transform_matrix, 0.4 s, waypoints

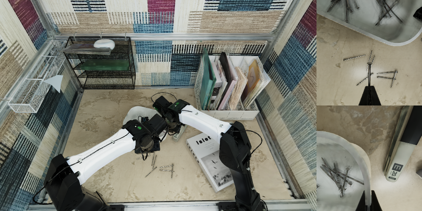R 363 -4 99, 27 4 -96, -34 -93 -13, 5. L 235 93 151, 27 -7 -96, 5 -99 9, 2. Camera -112 62 886, 62 -2 -78, -2 -100 0
right matrix: 0.900 -0.343 0.268 0.363 -0.366 -0.930 0.037 -0.004 0.237 -0.131 -0.963 0.099; gripper: 0.005
left matrix: 0.960 0.052 0.275 0.235 0.075 -0.994 -0.074 0.093 0.269 0.092 -0.959 0.151; gripper: 0.002

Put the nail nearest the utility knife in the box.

right matrix: 0.901 -0.338 0.273 0.363 -0.360 -0.932 0.035 -0.005 0.243 -0.130 -0.961 0.099; gripper: 0.000
left matrix: 0.914 0.224 0.338 0.347 0.285 -0.948 -0.143 0.123 0.288 0.227 -0.930 0.190; gripper: 0.000
